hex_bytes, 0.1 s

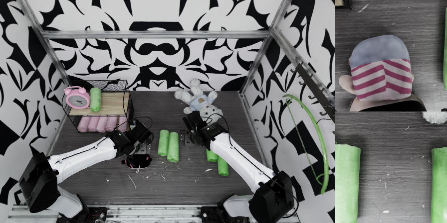R 133 737 423, 0 88 48, 100 -1 1, 86. L -130 781 404, 4 88 48, 100 -3 -2, 86. Camera 899, 1 79 62, 100 -2 0

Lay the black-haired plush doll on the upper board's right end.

80080080080080080000280080080080E7FE7FF00E
